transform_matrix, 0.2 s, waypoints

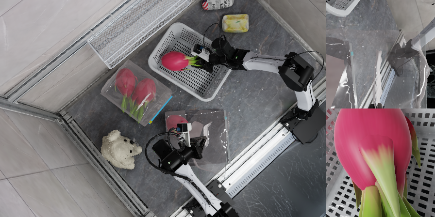R 511 -74 53, 51 61 -60, 59 -76 -27, 16. L 225 156 225, -6 -90 -44, -46 -36 81, 2. Camera 305 304 1351, 11 -9 -99, -65 -76 0
right matrix: 0.621 0.593 0.513 0.511 0.221 -0.760 0.611 -0.074 0.752 -0.266 -0.603 0.053; gripper: 0.016
left matrix: 0.885 -0.461 -0.062 0.225 -0.251 -0.362 -0.898 0.156 0.391 0.811 -0.436 0.225; gripper: 0.002

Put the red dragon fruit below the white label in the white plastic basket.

right matrix: 0.619 0.587 0.521 0.517 0.211 -0.764 0.610 -0.071 0.756 -0.268 -0.597 0.040; gripper: 0.009
left matrix: 0.883 -0.466 -0.059 0.225 -0.253 -0.365 -0.896 0.156 0.396 0.806 -0.440 0.226; gripper: 0.000
